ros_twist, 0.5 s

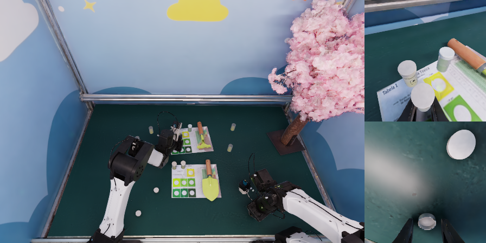R 140 -244 15, 8 5 -100, 55 -84 0, 37. L 516 70 18, 83 -38 -42, -41 -91 1, 19. Camera -129 64 895, 65 -1 -76, 0 -100 1

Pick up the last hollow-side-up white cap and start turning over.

right_twist: {linear: {x: -0.001, y: 0.002, z: 0.000}, angular: {x: 0.00, y: 0.00, z: 0.01}}
right_gripper: {position: 0.009}
left_twist: {linear: {x: -0.001, y: -0.001, z: -0.002}, angular: {x: 0.00, y: 0.01, z: -0.01}}
left_gripper: {position: 0.006}
